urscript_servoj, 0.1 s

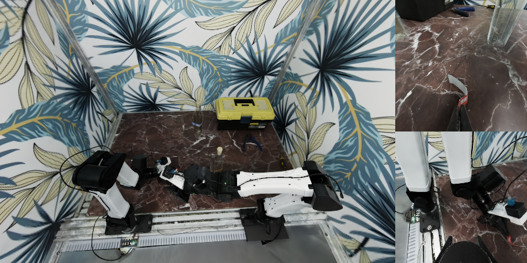R joints 79 77 52 -4 6 2, 97 103 223, 25 84 -48, 96 -29 -1, 27. L joints -11 101 14 48 53 33, 252 120 33, 31 -87 -38, -94 -34 0, 1. Camera -118 2 813, 63 -3 -78, -5 -100 0
servoj([1.3759, 1.3378, 0.9060, -0.0715, 0.1018, 0.0429]) # right
rq_move(181) # right
servoj([-0.1856, 1.7625, 0.2504, 0.8383, 0.9165, 0.5827]) # left
rq_move(251) # left

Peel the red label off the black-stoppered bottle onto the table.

servoj([1.3758, 1.3387, 0.9028, -0.0723, 0.1094, 0.0399]) # right
rq_move(255) # right
rq_move(255) # left
